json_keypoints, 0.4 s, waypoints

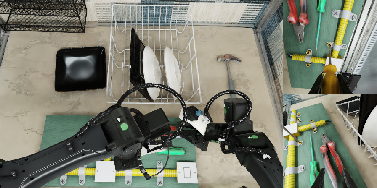R 229 -152 144, 28 80 -54, 92 -38 -9, 30. L 140 15 195, -2 0 -100, -99 -16 2, 24. Camera 14 -6 881, 42 -3 -91, -3 -100 2
{"right": {"points": [195.7, -247.0, 208.9, 206.1, -142.1, 146.5, 252.1, -161.0, 142.2]}, "left": {"points": [142.5, 14.2, 315.4, 118.9, 11.1, 195.7, 162.0, 18.2, 195.1]}}

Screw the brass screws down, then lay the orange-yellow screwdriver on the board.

{"right": {"points": [195.5, -246.8, 209.0, 206.0, -141.9, 146.6, 251.7, -160.7, 142.4]}, "left": {"points": [142.9, 10.8, 309.5, 130.6, 11.7, 189.7, 150.3, 14.9, 189.4]}}
